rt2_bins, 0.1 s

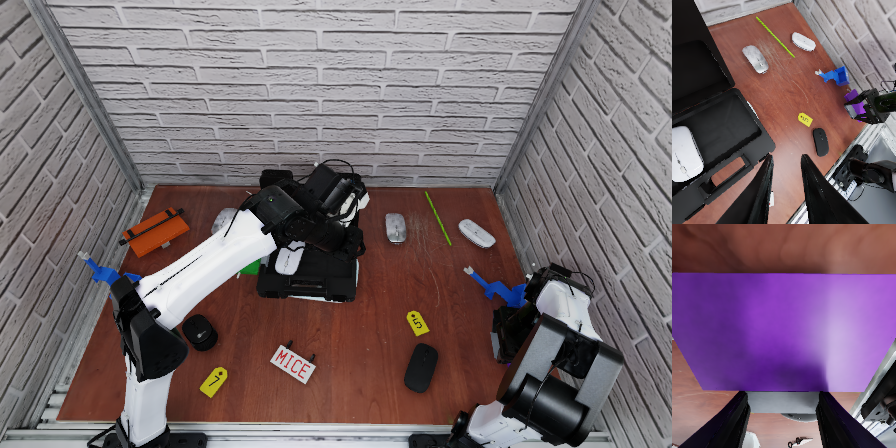R 202 -421 64, 1 10 -99, -99 10 0, 60. L 329 -88 259, 29 -52 -80, -58 -76 28, 32. Camera -119 -43 881, 63 -1 -77, 0 -100 2

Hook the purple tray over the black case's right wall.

0 130 134 128 127 120 136 120 128 128 128 128 128 128 169
